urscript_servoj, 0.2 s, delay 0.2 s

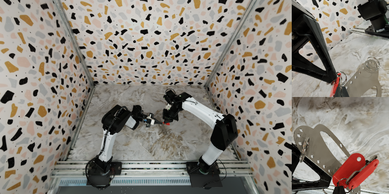R joints 33 99 84 -70 -17 43, 254 -78 143, -8 28 -96, -15 -95 -27, 2. L joints -32 123 49 73 77 34, 254 -47 123, -32 -95 0, -79 27 -55, 2. Camera -144 77 874, 64 -3 -76, -1 -100 3
servoj([0.5832, 1.7308, 1.4712, -1.2142, -0.2888, 0.7424]) # right
rq_move(251) # right
servoj([-0.5667, 2.1545, 0.8532, 1.2731, 1.3363, 0.6011]) # left
rq_move(250) # left

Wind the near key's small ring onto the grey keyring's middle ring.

servoj([0.5935, 1.7942, 1.5587, -1.3319, -0.2719, 0.8348]) # right
rq_move(255) # right
servoj([-0.5699, 2.1466, 0.8557, 1.2758, 1.3408, 0.6050]) # left
rq_move(255) # left
